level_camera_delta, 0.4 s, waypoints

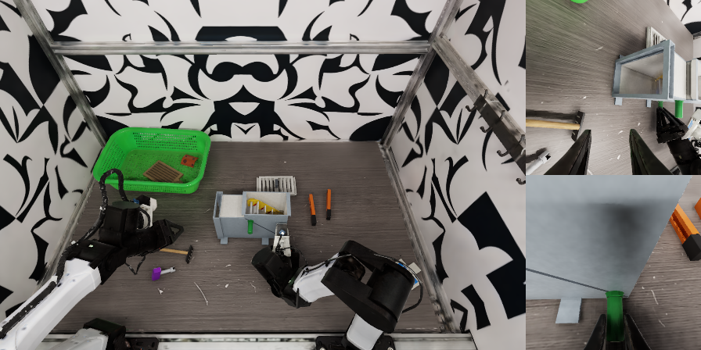R 63 860 396, 4 53 85, 100 -2 -3, 14. L -235 748 380, 47 69 55, 79 -61 8, 34. Camera 884, 1 79 62, 100 -1 0

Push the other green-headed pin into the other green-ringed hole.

R499496503502501501499 L500500500500500500501
